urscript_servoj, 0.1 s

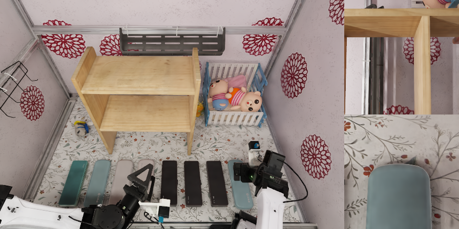R joints -26 47 31 -41 -16 -21, 220 -361 122, 61 0 -79, 0 -100 -1, 91. L joints -91 66 25 39 -61 88, 139 10 250, 87 -50 0, 1 1 -100, 91. Camera -127 -64 883, 64 0 -77, 0 -100 0
servoj([-0.4538, 0.8164, 0.5481, -0.7179, -0.2717, -0.3673]) # right
rq_move(1) # right
servoj([-1.5903, 1.1584, 0.4298, 0.6820, -1.0701, 1.5379]) # left
rq_move(1) # left

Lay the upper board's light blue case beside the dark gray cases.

halt
